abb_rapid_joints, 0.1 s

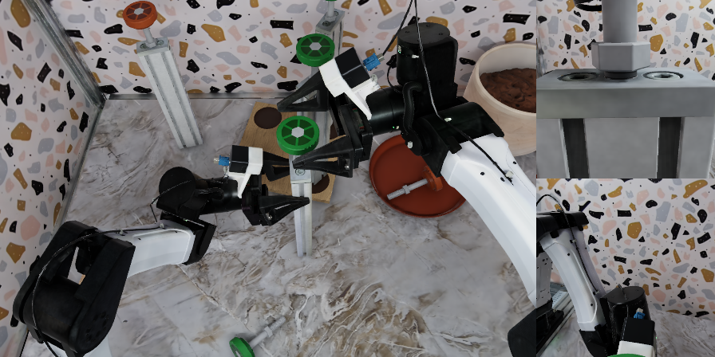R joints 21 108 103 -13 -83 -18, 349 11 390, -25 97 -5, 97 25 3, 87. L joints -22 111 52 79 63 -17, 352 8 249, 8 -98 16, -100 -8 0, 61. Camera 0 -10 853, 51 10 -85, 6 -100 -8
T_ROB_R: MoveAbsJ [21.3,108.2,102.9,-12.6,-83.3,-18.1], vmax, fine, tool0;
T_ROB_R: g_MoveTo 86.7;
T_ROB_L: MoveAbsJ [-22.1,111.2,52.5,78.6,63.0,-17.5], vmax, fine, tool0;
T_ROB_L: g_MoveTo 60.6;

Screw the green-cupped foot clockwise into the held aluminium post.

T_ROB_R: MoveAbsJ [20.8,108.9,102.3,-12.8,-84.8,-18.0], vmax, fine, tool0;
T_ROB_R: g_MoveTo 88.4;
T_ROB_L: g_MoveTo 20.0;
